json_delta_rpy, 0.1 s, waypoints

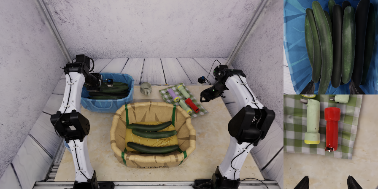R 437 -345 175, 23 11 -97, 42 -91 -1, 48. L 506 303 238, 45 -22 -87, -88 9 -47, 44. Camera -70 61 803, 66 -1 -75, -3 -100 -1

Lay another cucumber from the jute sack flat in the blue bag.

{"right": {"position": {"x": 0.6, "y": 0.5, "z": -0.2}, "rotation": {"roll": -0.1, "pitch": 0.3, "yaw": -0.2}, "grip": 0.54}, "left": {"position": {"x": -21.5, "y": -3.6, "z": 24.1}, "rotation": {"roll": -1.5, "pitch": -0.2, "yaw": -1.4}}}
